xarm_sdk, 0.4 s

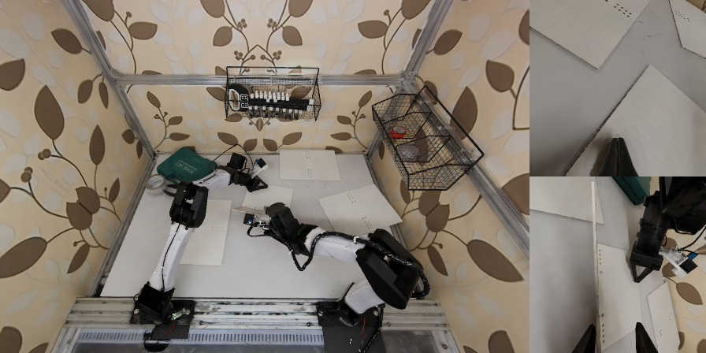R 313 -34 120, 74 40 -54, 65 -22 73, 34. L 517 -28 17, 10 -82 -57, -86 -36 37, 0. Camera -142 -38 884, 64 1 -77, 1 -100 -1
right.set_servo_cartesian([312.9, -34.5, 119.7, 126.2, -24.8, 101.3])
right.set_gripper_position(307)
left.set_servo_cartesian([516.7, -28.0, 16.9, 147.0, -47.3, -41.7])
left.set_gripper_position(0)

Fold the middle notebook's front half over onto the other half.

right.set_servo_cartesian([293.1, -37.7, 97.0, 130.8, -21.9, 101.8])
right.set_gripper_position(299)
left.set_servo_cartesian([508.0, -24.4, 6.1, 145.2, -44.5, -40.5])
